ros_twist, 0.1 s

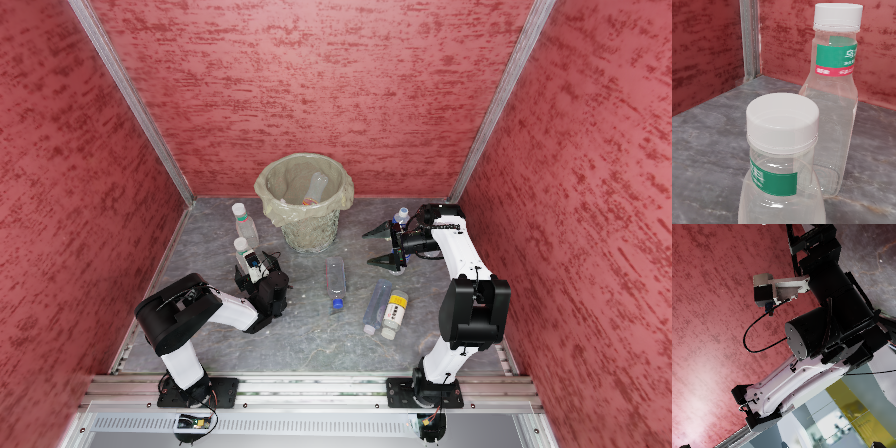R 289 -152 278, -1 96 -26, -50 -23 -83, 69. L 340 202 130, 83 56 -7, 56 -83 1, 84. Camera -126 -60 885, 64 -1 -77, 0 -100 1

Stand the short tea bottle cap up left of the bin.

right_twist: {linear: {x: 0.000, y: 0.000, z: 0.000}, angular: {x: 0.00, y: 0.00, z: 0.00}}
right_gripper: {position: 0.069}
left_twist: {linear: {x: 0.000, y: 0.000, z: -0.010}, angular: {x: 0.01, y: 0.00, z: 0.03}}
left_gripper: {position: 0.084}
